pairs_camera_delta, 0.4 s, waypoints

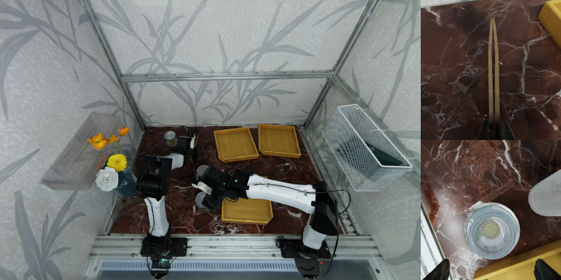R -4 247 755, -39 43 81, 42 -71 57, 81. L -106 58 1053, 19 -14 97, 98 14 -17, 8. Camera 888, -3 -64 -76

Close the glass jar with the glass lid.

R: position x=-21 y=+4 z=+18 rotation rx=-0.2 ry=-0.2 rz=-0.4 grip=+1 | L: position x=+0 y=+15 z=+18 rotation rx=-2.0 ry=-0.9 rz=+0.0 grip=-8
